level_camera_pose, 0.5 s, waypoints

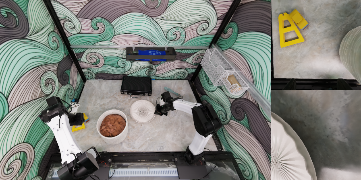R 174 845 461, -46 88 13, 86 48 -20, 2. L -339 655 306, 1 94 33, 100 -2 3, 55. Camera 885, 1 77 64, 100 -1 0
R544711365454588513586548480002 L415664326501594533600498503055

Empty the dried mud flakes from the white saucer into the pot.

R544715363452587509585549480000
